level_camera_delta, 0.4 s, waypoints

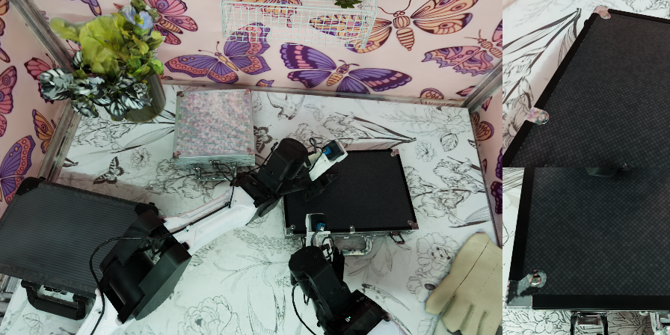R 118 708 142, -5 71 70, 100 1 5, 8. L 182 699 317, 82 45 36, 39 3 -92, 37. Camera 775, -1 91 42, 100 1 0

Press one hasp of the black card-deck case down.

R503530497499501499499 L492528494494499507501
